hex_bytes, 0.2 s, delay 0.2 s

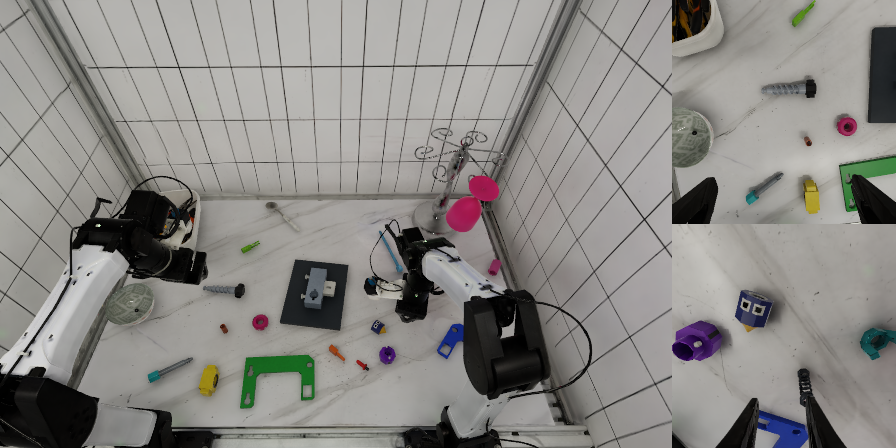R 168 816 409, -6 100 -2, 26 3 96, 36. L -341 662 429, 4 94 34, 99 1 -13, 94. Camera 893, -1 76 65, 100 1 0

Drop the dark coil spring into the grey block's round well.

7A18307EE8018207A79B9800800800800800800000
